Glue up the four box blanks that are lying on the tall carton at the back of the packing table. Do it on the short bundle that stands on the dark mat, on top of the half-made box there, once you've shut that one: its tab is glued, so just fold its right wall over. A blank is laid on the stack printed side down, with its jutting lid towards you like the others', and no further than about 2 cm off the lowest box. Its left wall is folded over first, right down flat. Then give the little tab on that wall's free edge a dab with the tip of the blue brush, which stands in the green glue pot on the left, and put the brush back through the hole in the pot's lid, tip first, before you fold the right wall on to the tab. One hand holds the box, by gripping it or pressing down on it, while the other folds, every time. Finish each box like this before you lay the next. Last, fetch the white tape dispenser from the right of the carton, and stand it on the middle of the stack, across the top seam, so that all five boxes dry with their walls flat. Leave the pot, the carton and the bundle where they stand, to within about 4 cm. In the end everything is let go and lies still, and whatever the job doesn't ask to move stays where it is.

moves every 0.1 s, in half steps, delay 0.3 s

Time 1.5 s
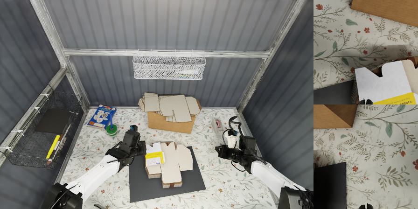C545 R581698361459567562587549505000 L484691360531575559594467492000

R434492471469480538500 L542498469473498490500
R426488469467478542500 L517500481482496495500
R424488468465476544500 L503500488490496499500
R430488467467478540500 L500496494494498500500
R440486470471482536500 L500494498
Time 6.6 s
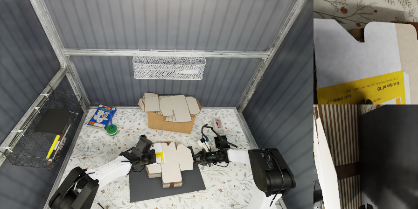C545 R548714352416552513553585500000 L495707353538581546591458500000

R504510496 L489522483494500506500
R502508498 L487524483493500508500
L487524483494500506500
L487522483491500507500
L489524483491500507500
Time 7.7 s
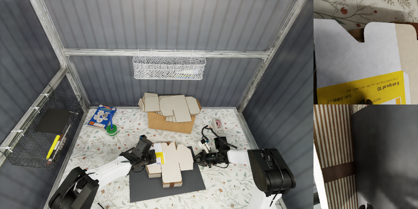C545 R549716351417554514554584497000 L495707353538580546591457500000

R487418511504506498500 L489522483491500507500
R483412509502504496500 L489522483491500507500
R467412510497508484500 L487524483491500507500
R457416509494512471500 L487524483491500507500
R441430506491514463500 L487524483491500507500
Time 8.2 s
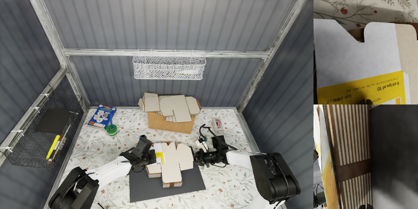C545 R543708350418555515555583497000 L495707353538580546591458500000

R439446508489518457500 L489524483491500507500
R463474507489520465500 L489524483491500507500
R465498511488522467500 L489524483491500507500
R461520517489522465500 L487524483491500507500
R452522523490520467500 L487524483491500507500
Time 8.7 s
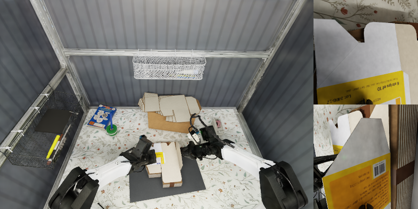C545 R529693351429569515569572496000 L495707353538580546591457500000

R446532524492516467500 L489524483491500507500
R460540523494518471500 L489524483491500507500
R470540524496516474500 L487524483491500507500
R489542513497514482500 L489522483491500507500
R503534508501510488500 L489522483491500507500
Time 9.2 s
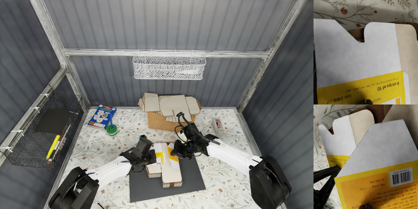C545 R518698353444581516581558487000 L495707353538580546591457500000

R512530507502508494500 L489522483491500507500
R510524505502506496500 L489522483492500505500
R508522505 L489522483492500505500
R506516506 L489522483492500505500
R506518504 L489522483492500505500
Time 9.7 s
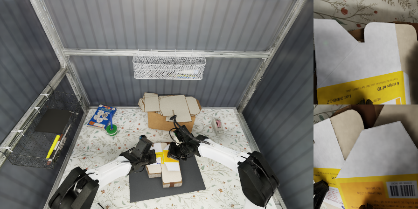C545 R517705352451586516584551483000 L495707353537580546591458500000

R508518503 L489522483491500507500
R508518503 L489522483491500507500
R508518503 L489522483491500507500
R508518503 L489522483492500505500
R508516503 L489522483492502505500
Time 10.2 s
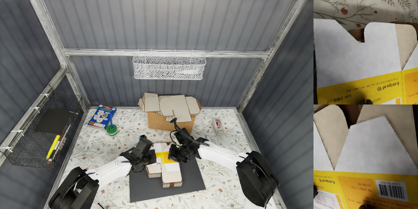C545 R517707351451585517584552483000 L495707353537580547591458501000

R508516503 L489522483492502505500
R508518503 L489522483492502505500
R508518503 L489522483492502505500
R508518503 L489522483492502505500
R508516503 L489522483492502505500
R508516503 L489522483492502505500
R506476506 L491482487500492496500
R503434508502502498500 L495442492511482487500
R517402509502504500500 L500408498520474477500
R531376514506504504500 L509374515530468470500
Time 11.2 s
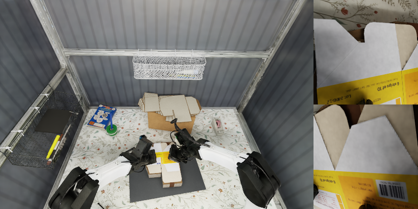C545 R517707351450585517583552483000 L495707353537580547591458501000

R562398508508504505500 L528380532532466468500
R586434504506504504500 L541400541532468470500
R595472495 L551410550530470470500
R595492487500498500500 L562408561534470468500
R589494484502494502500 L567404565537468467500
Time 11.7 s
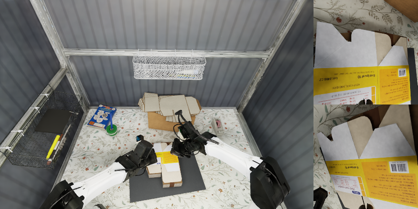C545 R523691354449583522582555482000 L498695350538571559585448509000

R583486488506494504500 L570404563537470465500
R583480490508492505500 L570406563537468463500
R583480490508492507500 L569406565539468463500
R581482490506492506500 L570408561537468463500
R581484486506492504500 L570412561537468463540
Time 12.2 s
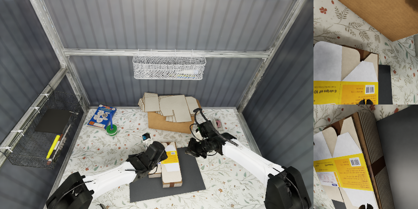C545 R542691352450584523581554479000 L510689357536559572577437512000

R579484486506490504500 L570414561539468461540
R577486484506490506500 L566418559537470463540
R580486482506490506500 L568426557537470461522
R580486480504490506500 L568428557537470461513
R576484479506490506500 L568430555537470461500
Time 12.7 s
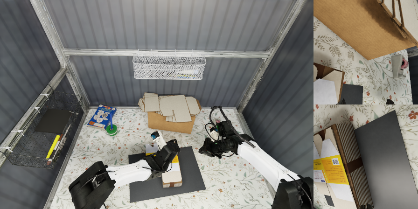C545 R560690352449582526580556480000 L525685365532543585567427512047

R545484481506490506500 L568436553535470460500
R515484485506488504500 L566436551535470460500
R497482490504488504500 L561438547533472462500
R493482491504492504500 L538442535526478468500
R494482496504494504500 L528444528524480472500
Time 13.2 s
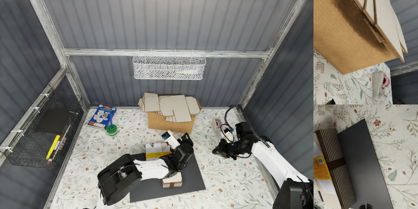C545 R574690351448581526579557480000 L540684373524525594554416508059

R496482498506496504500 L524446528522482474500
R496482500506496504500 L528450526520484475500
R498484502 L527460520517488481500
R498490504 L521462518515490485500
R500494504 L517460515513490485500
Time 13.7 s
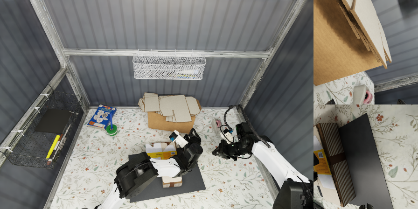C545 R573689349446580525579559483000 L548683378516512598543410504059

L515460515513492487500
L517462513513492487500
L519466513513492487500
L515468511511494489500
L509470509509496493500
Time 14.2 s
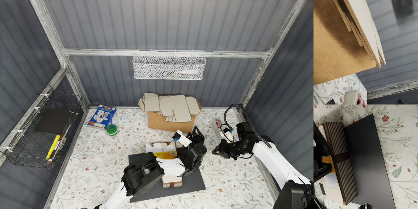C545 R573688350445579525579560485000 L551682381512506599539408501059

L504466506509496493500
L502464506509498493500
L504468506507498492500
L504470504506498494500
L504474504506498494500
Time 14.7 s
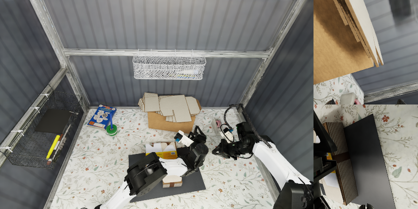C545 R573688350445579525579560485000 L553682381510504599537407500059

L502484502
L500494502
hold
hold
hold
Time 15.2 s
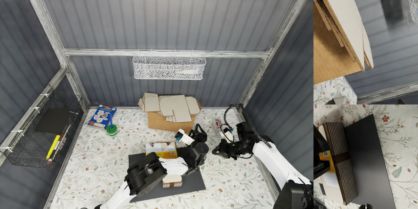C545 R573688350445579525579560485000 L553678382509500600534406497059

hold
L488500505
L479502509500498500500
L473502510
L475504508
L473500510
L473492510500498498500
L473488508
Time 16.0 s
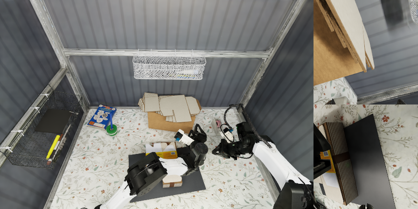C545 R573688350445579525579560485000 L552679382508501600535406498059

L473484508
L471480508
L475476506
L482470505
L488462501502502494500
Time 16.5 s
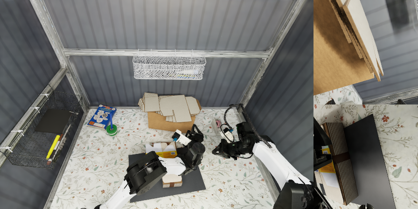C545 R573688350445579525579560485000 L549682384506502600536407499059

L490462499502502494500
L490462499502502494500
L490462499502502494500
L492468499502502494500
L494482502
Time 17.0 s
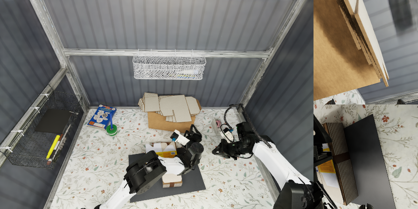C545 R573688350445579525579560485000 L547683384506502600537407500059

hold
L500512500
L502510500
L502508500
L502508500
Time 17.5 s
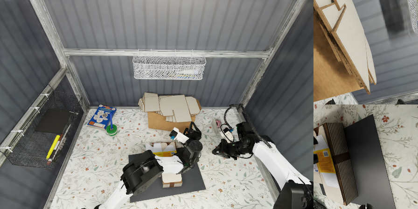C545 R573688350445579525579560485000 L546677384507500600534406498059

L502508500
L502508500
L502508500
L502508500
L502506500
L502506500
L502506500
L502506500
L502506500
L502506500
L502504500
L500504500
L500504500
hold
L501502512499506488481
L502500524496512474481
L500500522498510476489
L500498526496512472500
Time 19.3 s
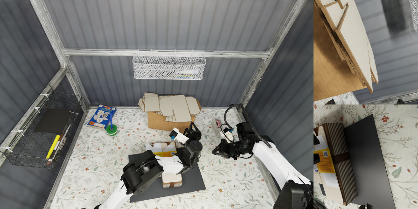C545 R573688350445579525579560485000 L546678384507501600533406498051

L502496524496512472500
L506496523496514472500
L505496516498510478500
L505494516500510478500
L505492516500512478500
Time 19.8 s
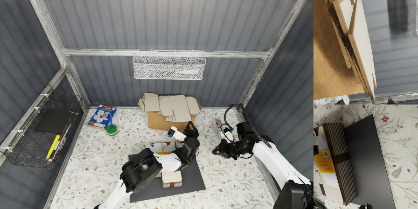C545 R573688350445579525579560485000 L546679389513502599518402500041

L505492518498512476500
L502488522500512474500
L503488516499508480500
L503488508501506486500
L504486502503504490500
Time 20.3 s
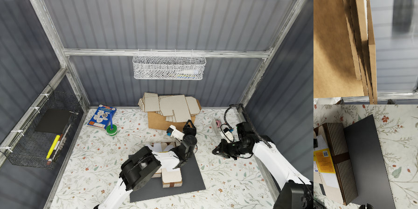C545 R573688350445579525579560485000 L546680392519503598506400501041

L504484502503502492500
L502484502503502492500
L502484502502502494500
L502484502504502494500
L500486502
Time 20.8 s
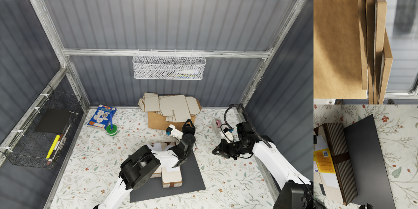C545 R573688350445579525579560485000 L547680393521503598502400502041

L500486502
L498490504
L498494502
hold
hold
